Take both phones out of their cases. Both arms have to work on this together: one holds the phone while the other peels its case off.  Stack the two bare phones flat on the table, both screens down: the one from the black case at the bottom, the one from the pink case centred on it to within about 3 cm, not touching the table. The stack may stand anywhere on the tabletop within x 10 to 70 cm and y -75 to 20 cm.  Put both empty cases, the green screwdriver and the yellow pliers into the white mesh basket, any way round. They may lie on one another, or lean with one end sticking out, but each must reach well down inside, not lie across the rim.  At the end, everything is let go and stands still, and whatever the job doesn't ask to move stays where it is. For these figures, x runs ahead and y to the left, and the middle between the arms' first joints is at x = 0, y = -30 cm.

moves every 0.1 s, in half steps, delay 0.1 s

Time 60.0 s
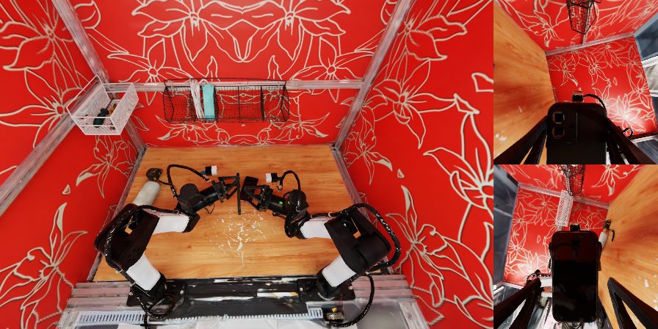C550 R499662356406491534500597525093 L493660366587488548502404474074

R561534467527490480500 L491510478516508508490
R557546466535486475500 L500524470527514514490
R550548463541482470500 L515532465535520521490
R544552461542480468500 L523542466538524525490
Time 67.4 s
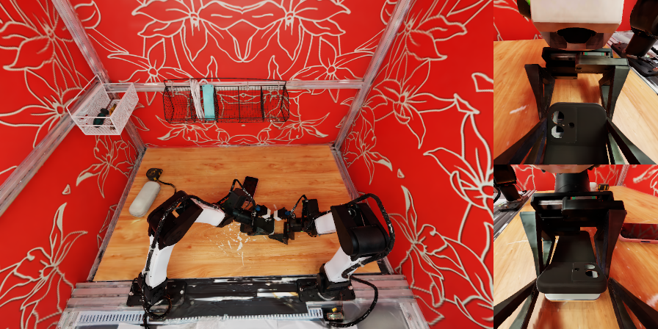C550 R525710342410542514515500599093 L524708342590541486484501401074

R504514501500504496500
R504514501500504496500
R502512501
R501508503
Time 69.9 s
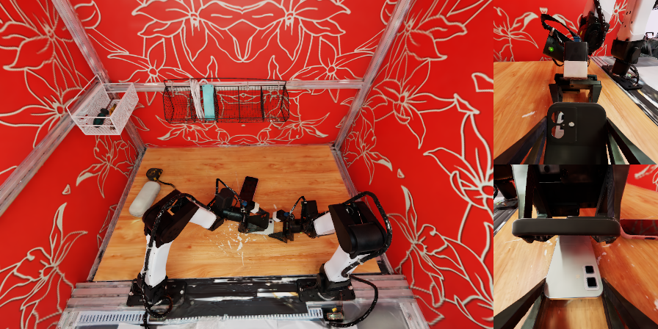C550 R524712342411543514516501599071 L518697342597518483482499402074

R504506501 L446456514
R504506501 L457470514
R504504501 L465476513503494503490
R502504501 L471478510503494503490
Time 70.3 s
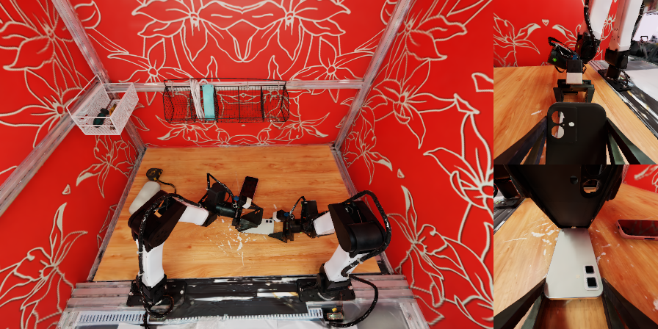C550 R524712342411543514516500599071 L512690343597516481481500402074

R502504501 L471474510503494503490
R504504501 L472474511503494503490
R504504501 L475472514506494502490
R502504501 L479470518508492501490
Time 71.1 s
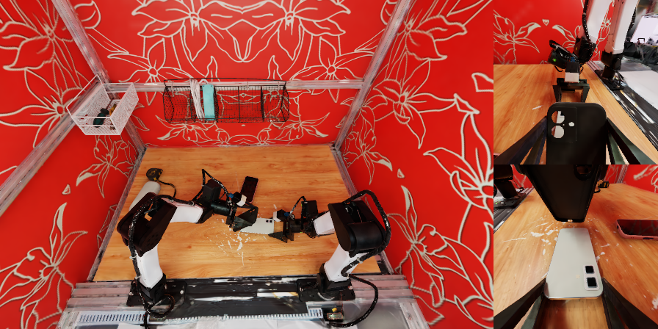C550 R525712342411543515516500599071 L506687343596517480480496402074

L491478518511492498490
L491478518511492498490
L493478519511492498490
L493478519511492498490
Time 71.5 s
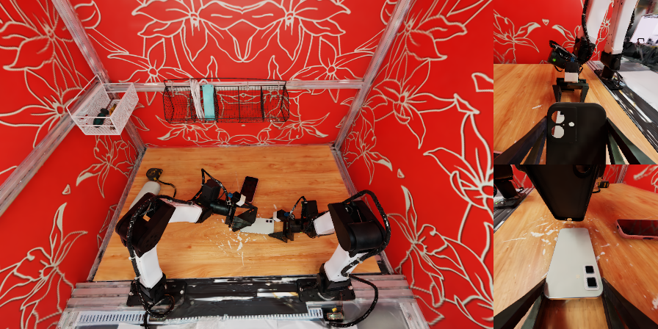C550 R525712342411543515516500599071 L506687343596517480480495402074

L494480517511492498490
L497488514509494499490
L498496510506496502490
L500502506
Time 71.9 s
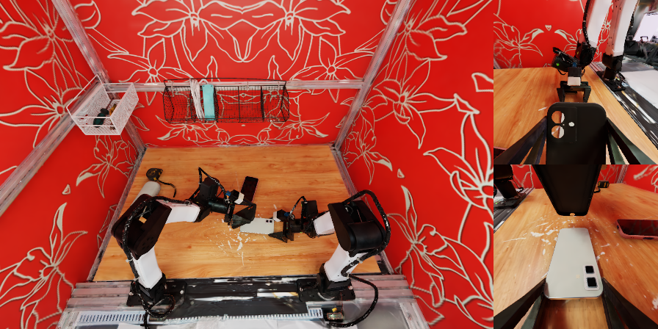C550 R525712342411543515516500599071 L505684344597516482482500402074

L500502504
L502498505
L503496503
L501494503
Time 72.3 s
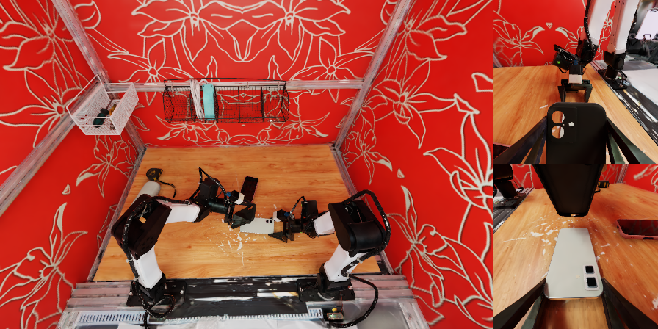C550 R525712342411543515516500599071 L505685345597518483483500401074

L501494503
L502496501
hold
hold
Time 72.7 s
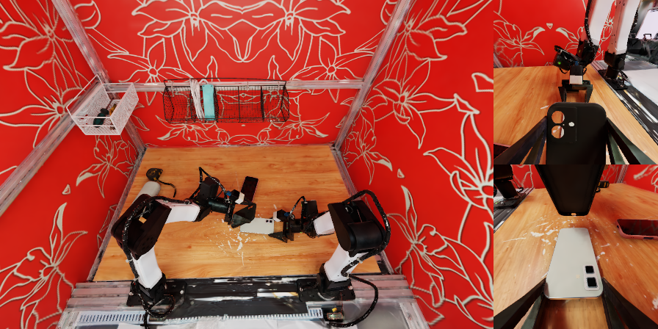C550 R525712342411543515516500599071 L505684345597518483483500401074

hold
R501500498500500500524 L484474503
R501500498500500500524 L468448505501498498490
R501500498500500500521 L461434507
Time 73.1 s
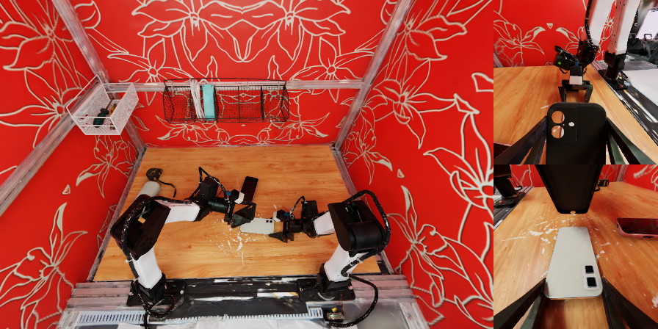C550 R525713342412544515517500599083 L504683346597518484484500401074

R496492499 L454432509500494496490
R496492499 L450444507496492499490
R496492499 L443454511492486499490
R496492499 L460472504492492499490
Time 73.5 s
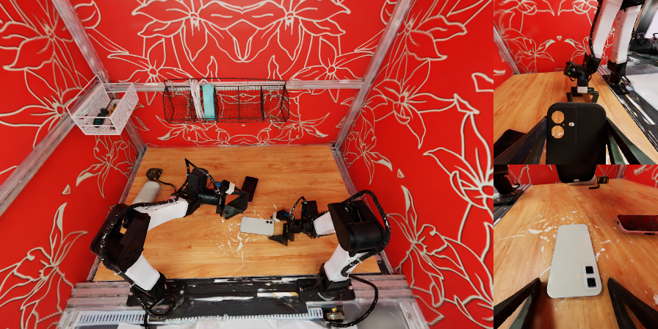C550 R525714342412545515517500598093 L496670349598516492491506401074

R496492499 L460470509492488497490
R496492499 L457470512492484497490
R496492499 L444460520493478495490
R496492499 L457472514492482497490
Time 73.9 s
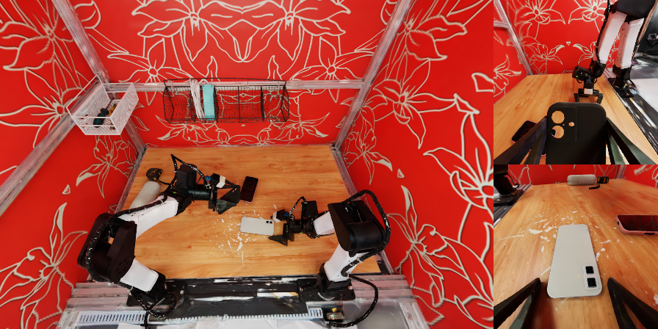C550 R525713342412545515517500598093 L489662353599514501500508400074

R511488498 L458480514491482497490
R525486496 L456484520488480498490
R536484496 L445474529489474496490
R537476497 L439462533493470495490
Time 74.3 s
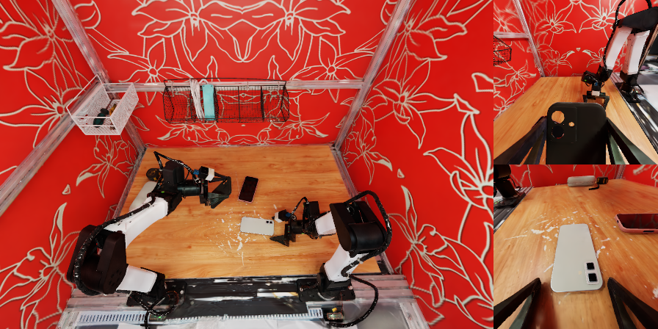C550 R528713341412544515518502598093 L481654356599511512511510401074

R536472496506494500500 L441458532493470495490
R536470494507494498500 L443458532493470495490
R527464491504494500500 L441456538494470493490
R519456488503494499500 L440450540494470493490
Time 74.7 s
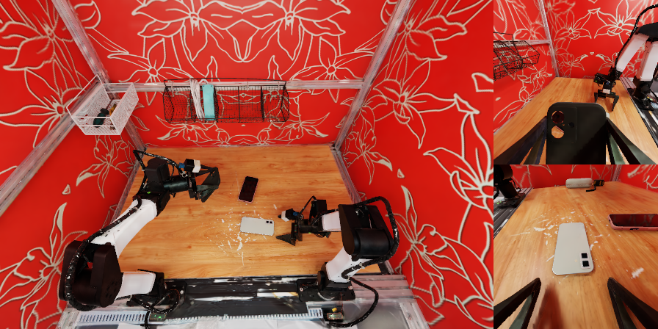C550 R534710342412544517519501598093 L471646361596508528527510404074

R512450490502494501500 L442448542496470492490
R507448494 L442444541496470492490
R501454496 L440444540498468493490
R499456497498500499500 L440444540498468493490
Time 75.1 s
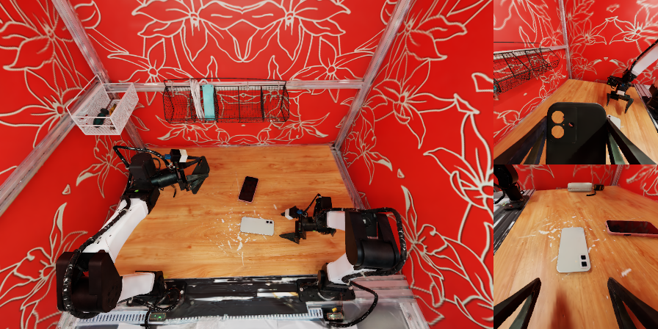C550 R536704341412544516518499598093 L461637367591505542542511410074

R497462503496504499500 L438446541499468491490
R493464506496506499500 L438446541497468490490
R493470512494510498500 L437448543497468490490
R489476517491514495500 L437444543499468491490
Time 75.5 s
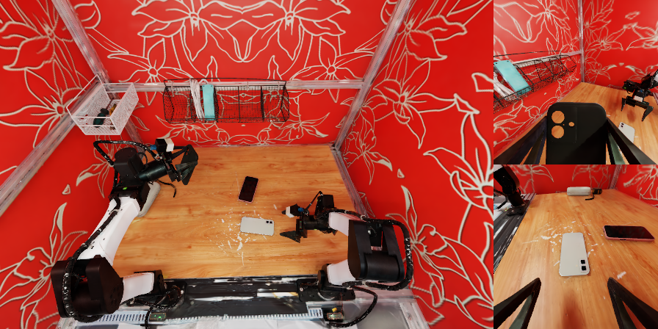C550 R535699341412544518520499598093 L451628372583501556556511418074

R488480521490518492500 L435444542499468491490
R489484524490520492500 L435448544497468490490
R488492527488526491500 L434450546495468490490
R486496531487530489500 L433454550496468488490
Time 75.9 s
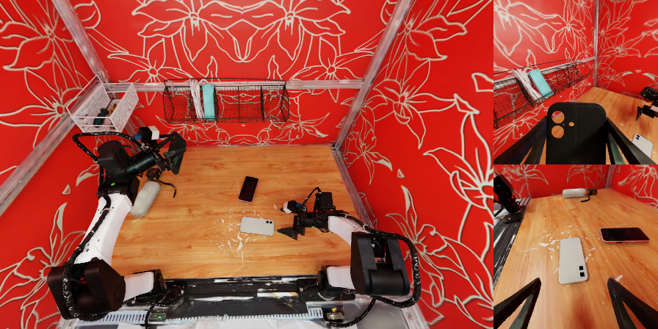C550 R533695343413545521525503597093 L441616376573496568568513428074

R485496535487534489500 L433460554494468487490
R486494544487538489500 L429468559492466486490
R486496550488542487500 L428468561492466486490
R485496552488544487500 L427466558494466487490
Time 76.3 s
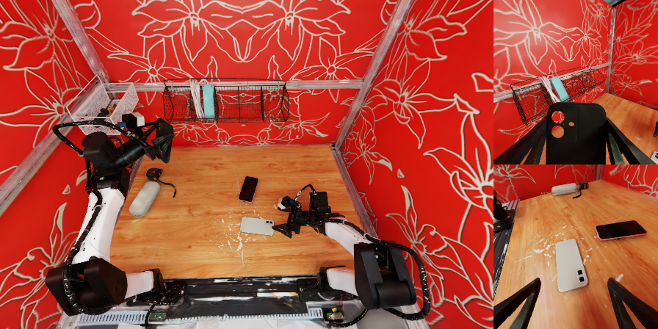C550 R529695345418551527537509593093 L432606381562491578578512439074

R488496551492542488500 L425464558494464487490
R491490552495540490500 L423464557494464487490
R495486554497538490500 L423466559494464487490
R493484553499538491500 L420468560494464487490
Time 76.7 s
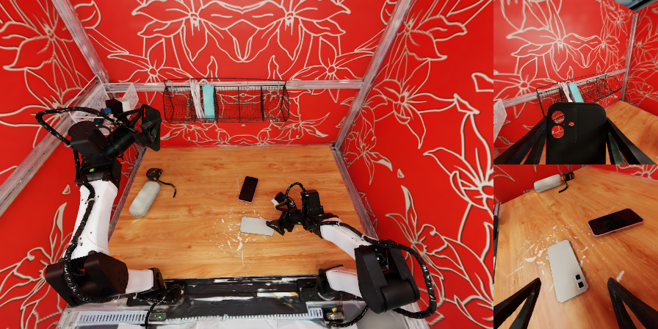C550 R525697348426558533550515585093 L422595386549487586587511452074

R490478556501536492500 L420470560495464485490
R489476558503536492500 L420472560495466485490
R489476560501536492500 L420472560495466485490
R489476560501536492500 L418470559495464485490
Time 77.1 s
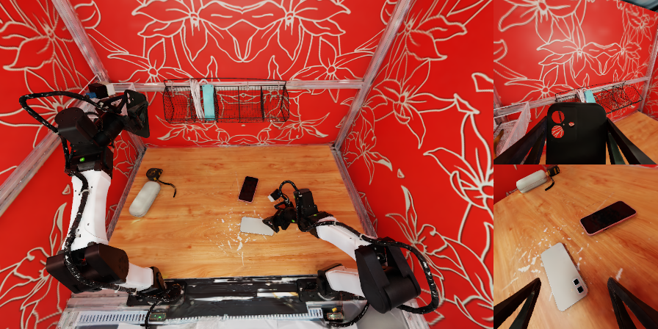C550 R523697351433564539562518577093 L412586392534483592594509467074

R487476557503536492500 L418472559495464485490
R488478555501536492500 L413478557495466485490
R489480552499536491500 L408484560495468485490
R491480552499536491500 L408492560495470485490
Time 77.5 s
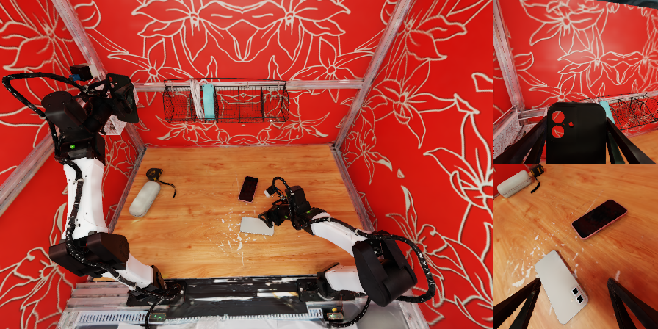C550 R520697355441568544571518568093 L402575397519479596598507482074

R491480552499536491500 L405502561497474486490
R490482550499536491500 L404508558499476487490
R492484546499534491500 L407512555500480489490
R490482545499534491500 L403518554502484490490
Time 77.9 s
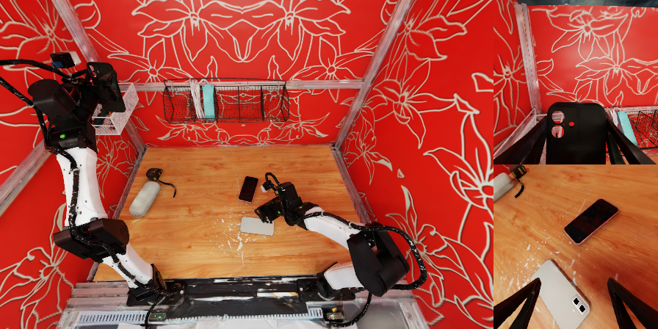C550 R517697360450572547580518557093 L390569402506476597600504495074

R492482546499534491500 L402520551505488491490
R490482545499534491500 L403522549507490492490
R489482547497538490500 L408530553504494495490
R486482548495540490500 L413538555
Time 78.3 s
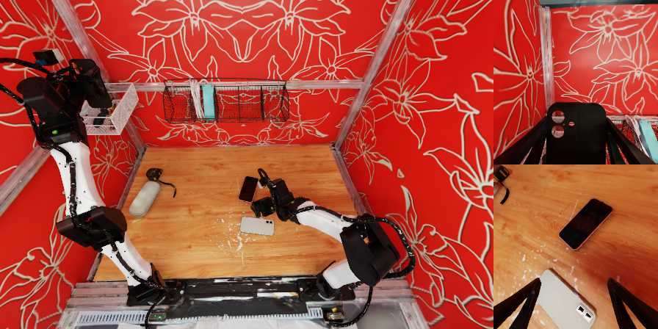C550 R514697363459577549587517546093 L375569407497473596600502503074

R492482540499534491500 L441534544
R494484540500534489500 L464562546487500495490
R494488538496538488500 L482584549476502495490
R494486538500532489500 L488576543478502496490
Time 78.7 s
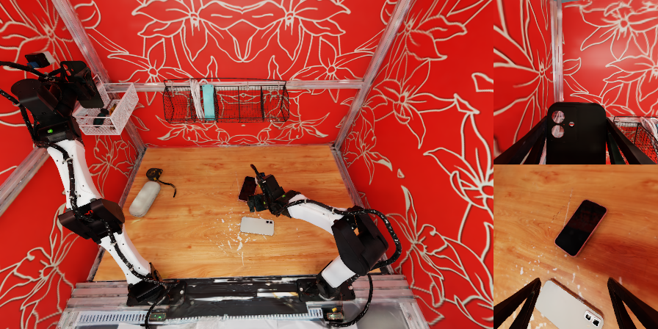C550 R511696367468581550593516533093 L366573410495474596600502506074

R492484540498534489500 L489594547472502496490
R492486538496538488500 L489610552467502496490
R485486546495542485500 L489624553463502497490
R483488545493544485500 L491634554461502496490
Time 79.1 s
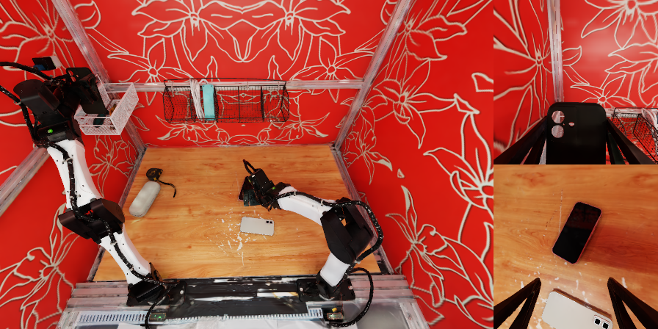C550 R508696372478585549597514519093 L365579412495483598600502505074

R485492546490550481500 L490618550468502495490
R487494546488554481500 L492596546474502495490
R492500544489552479500 L493568536484502496490
R501508537489548479500 L495552532491502497490
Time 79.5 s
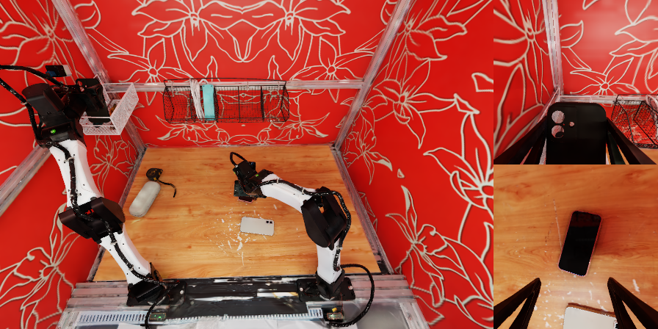C550 R501695380492589545599510498093 L365589414495495600600502505074

R513514528491540479500 L497542531492502497514
R517516523494532481500 L495542530492502497513
R520518520498522482500 L496540528494500498512
R520516520503514486500 L495528519
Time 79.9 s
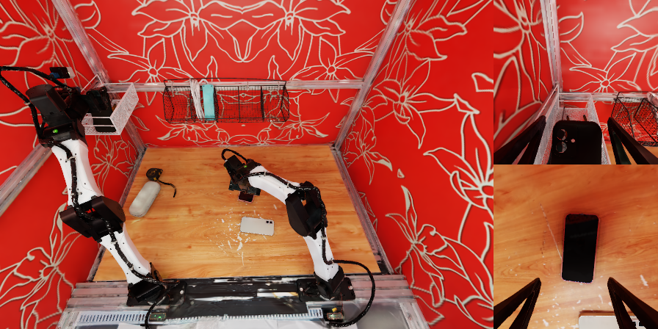C550 R499699384503592538598505481093 L365592416496498600600502504086

R520512522505508487500 L497512509
R515508523508506490500 L497496501
R516510527508506490500 L496494499
R515510529510506491500 L498496499
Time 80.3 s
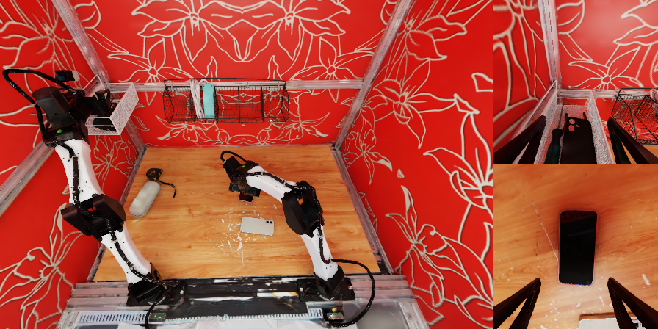C550 R499701384506593536598502479093 L365595418496500600600501504086

R515512533510506491500
R513508533510504491500
R513504528510504491500
R511498528512504492500
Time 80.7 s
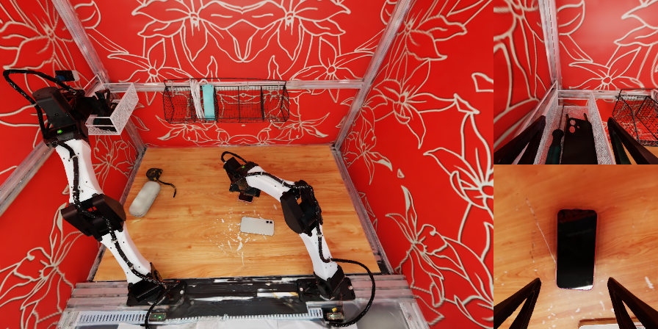C550 R500704385507593535597501478093 L364595418496499600600501504086

R511492528511504493500 L501496498
R512492526511504493500 L501496498
R512492526511504493500 L501496498
R511492523511502493500 L501496498
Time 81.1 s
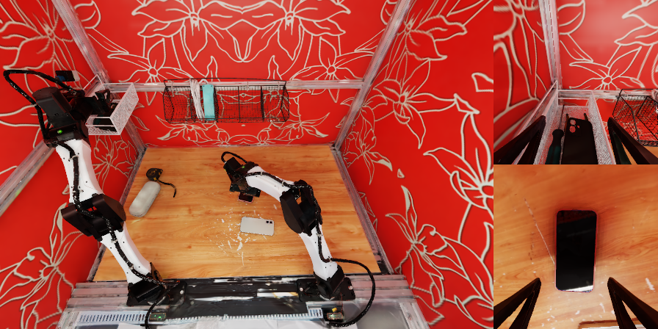C550 R500704386508593536597501477093 L364595419496499600600501504086

R506494517508502495500 L501496498
R503496510506500496500 L501496498
R500498504 L501496498
L501496498
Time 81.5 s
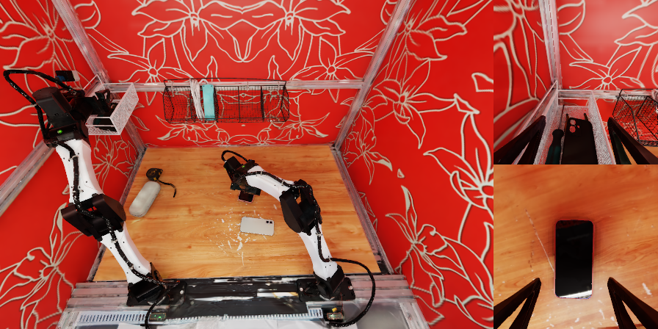C550 R501703388510591540597500476093 L364595419496499600600501504086

L501496498
L501496498
L501496498
R501520515497502501500 L512476479
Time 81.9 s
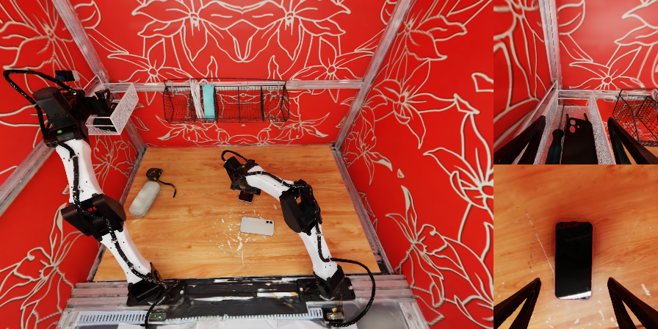C550 R501703389511591540597499476093 L364595418496499600600501504086

R505540534497504501500 L523458460
R506542536 L527456455
R509540529 L541446434498500499500
R504526518 L553436419
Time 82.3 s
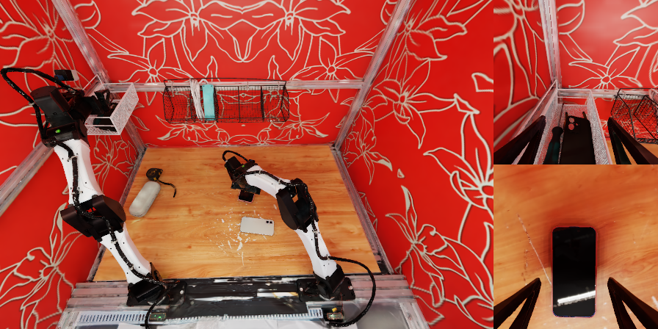C550 R502709393513591539597498474093 L366594416496501600600500504086

R495510513 L547448430
R493512512 L551470431494498500500
R497518514 L551498436488496498500
R498520512 L541522451482496496500
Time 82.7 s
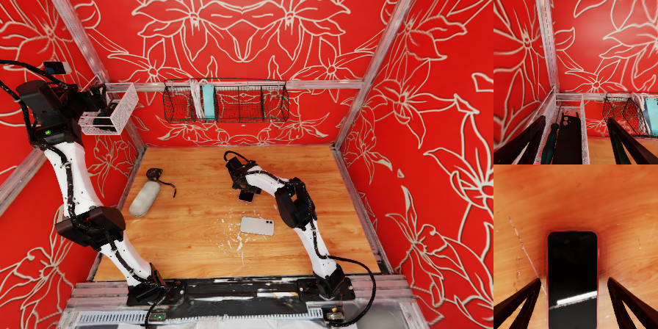C550 R503712395513591540597498474093 L373584405496498600600502504086

R499514508 L545526446482496496500
R497506503 L546522438484494498500
R496500500 L542524443484494496500
R494498500 L549520437486494497500
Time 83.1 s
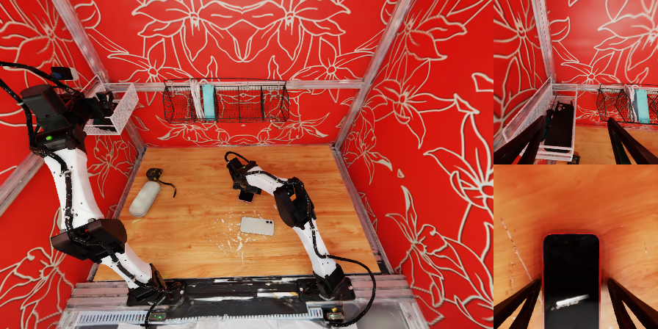C550 R503714396513591539597498474093 L381587398494506600600500506086

R496498500 L552520434486494497500
L541526447484494496500
L544530450485496494500
L545538453484498492500
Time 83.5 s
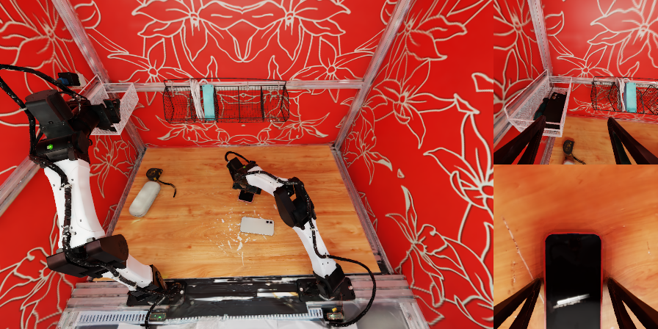C550 R503714396512591539597499474093 L389587389493511599600500507086

R498498499500502500460 L555556456480504484500
R498498499502502501460 L558556458480508478500
R501500498500502500460 L560558465483512472500
R501500498501500498460 L564564470482516468500
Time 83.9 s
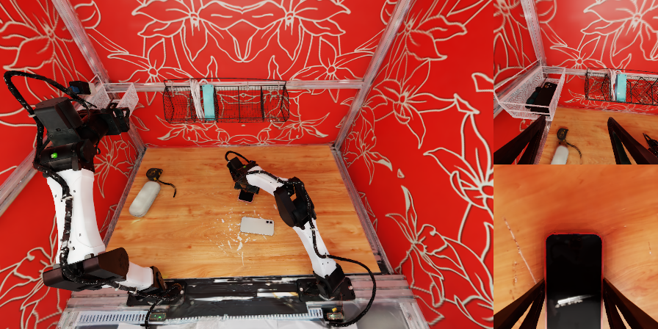C550 R503714396511591539597499474075 L398593383497519598600495504086

R501474498501500498460 L568568478484520462500
R501448498 L570566483485522460500
R500434496503500503490 L571560488487524459500
R496428492505498510490 L570552490490526458500
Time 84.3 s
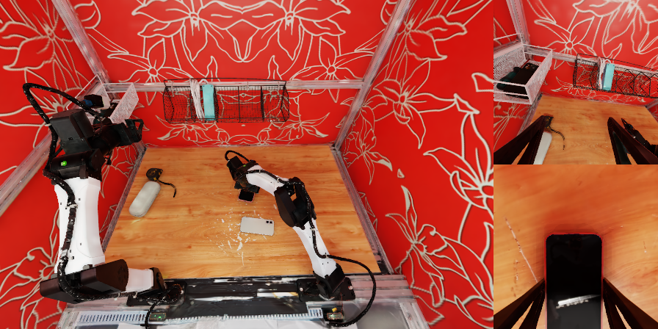C550 R503712396511592538597499474075 L407604381508527596598479497086

R497428480506494519490 L570546490494526459500
R495412473510492529490 L570540490496526460500
R490400469516488542490 L570536490496526460500
R482396474521486553490 L570532490497526461500
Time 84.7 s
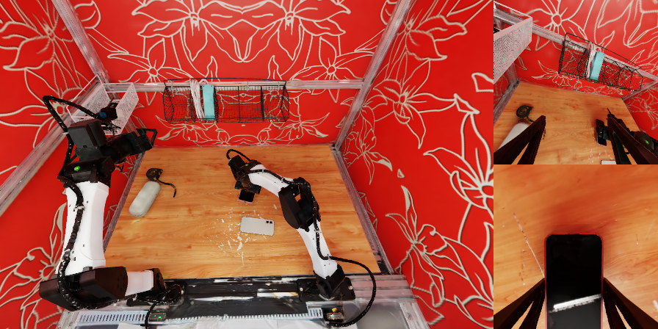C550 R503707392505593536597504476075 L416614380524531592591461489086

R474406478523484558490 L570532490498526459500
R468414482523484558490 L571534488498528459500
R464422482523482558490 L570532490498528459505
R462420482523482558490 L568528489497528461505
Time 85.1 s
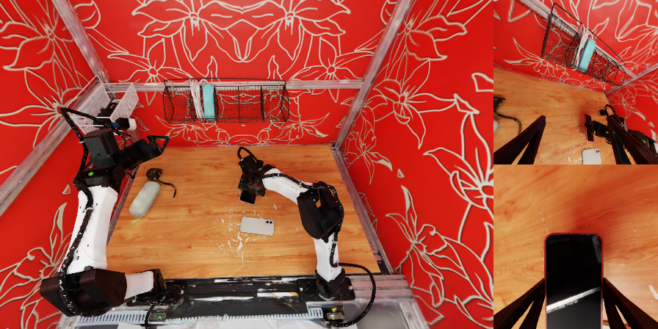C550 R503699385483590540595526481075 L426623380540530587581443482087

R462416482525482558490 L571528488499528461500
R462410482527482559490 L569526487499526461500
R461406484527482559490 L569528485498526459500
R462404482526484561490 L567524486500526460500
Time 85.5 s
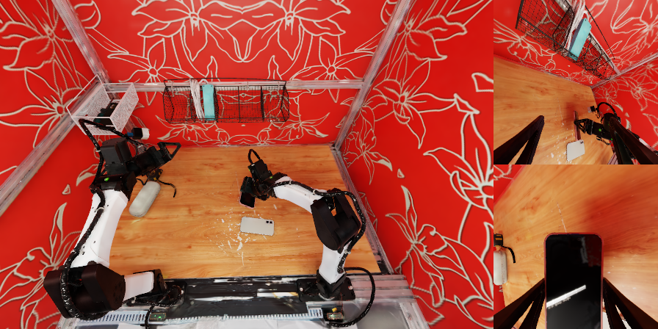C550 R502695379462582542588547488075 L435631380555525580566429477090

R462402482526484563490 L565522486500526460500
R463402478526484563490 L565522486500526460500
R464400476528482564490 L564522488500528460500
R464396476528482564490 L564528489497528461500
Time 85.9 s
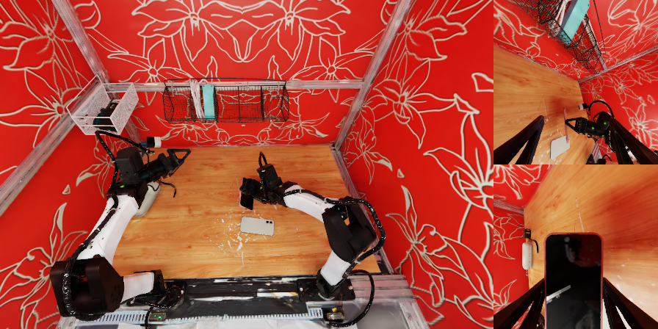C550 R500690374443570543576565495075 L445638378567516572549417473090

R465392474529482566490 L564536494496528460500
R467390473529482566490 L565540492494528459500
R469386469529482566490 L568538489496528458500
R471384468531482565490 L569534485496526458500
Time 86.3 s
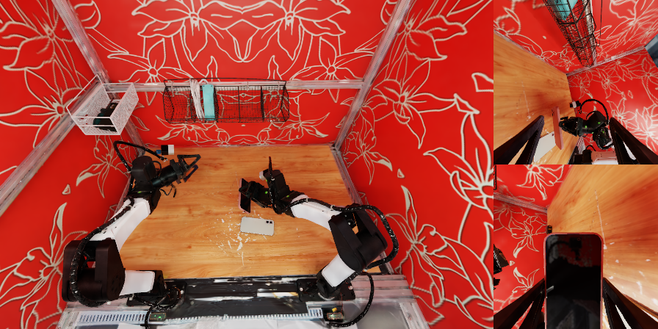C550 R498685369426553542559581501075 L455647378578506563529408473090

R472380466531480565490 L572526480499524463500
R475378463533480566490 L570520477502520467500
R478378462533482566490 L567510474505516474500
R482380461533482561490 L558508475506510479500
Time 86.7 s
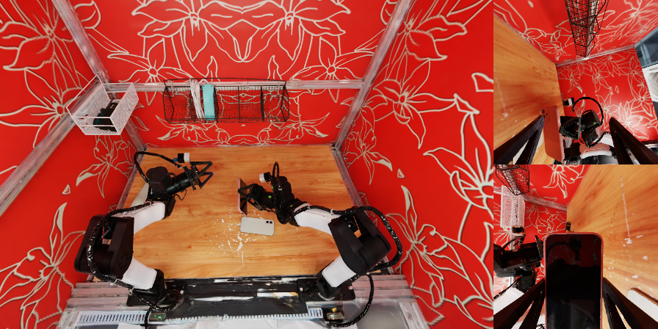C550 R495680364414533540538592507075 L467655377585495552510403476090

R485388467531484554490 L544504480504504484500
R488400470528486545490 L532504484502498488500
R490418471525488537490 L526508488500496494500
R491436471520488531490 L523514489500496496500
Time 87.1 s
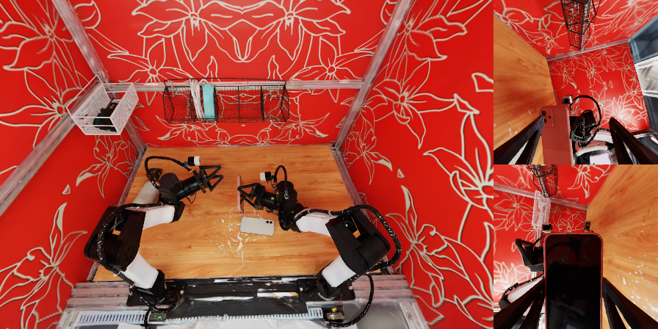C550 R494671362409512539519597514075 L476655374587488548502404473090

R493446472518490526490 L520520492
R496450475517490523490 L515524493496496499500
R497450473518492521490 L511524493496496500500
R497452473518492521490 L511522493
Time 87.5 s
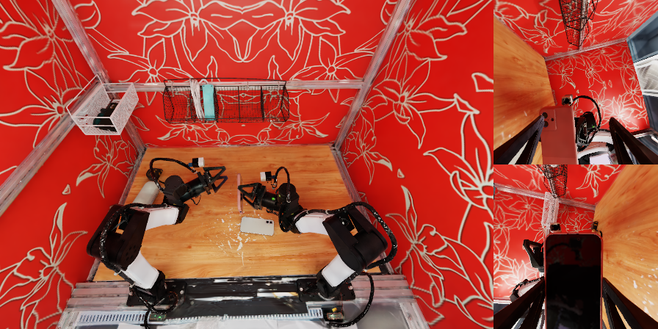C550 R493668361407504537511598516075 L480656372587487548501404472090

R497456473516492521490 L512522492
R497458473516492519490 L512522492
R496460475515492516490 L507522494
R498462476516492514490 L501520498
